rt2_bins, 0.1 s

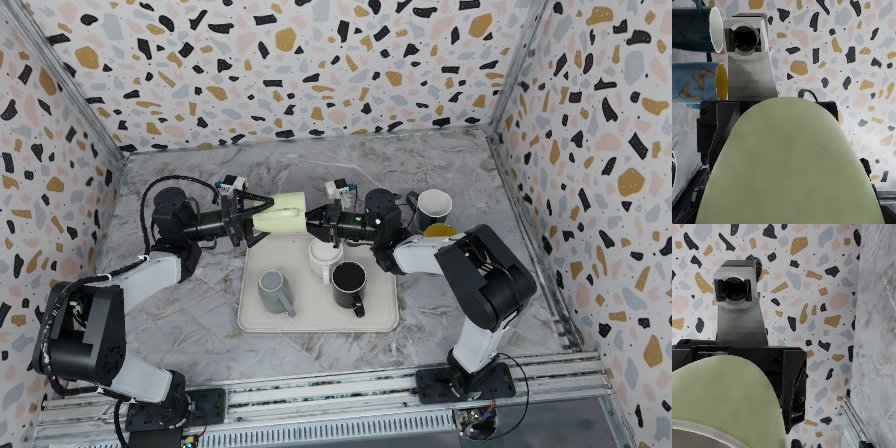R 318 17 212, 24 97 -4, 0 -4 -100, 8. L 314 72 250, 13 -99 -1, 2 -1 100, 76. Camera -171 -40 943, 54 -2 -84, -8 -100 -2

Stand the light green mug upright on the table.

0 129 128 130 129 125 128 255 128 128 128 128 128 128 161
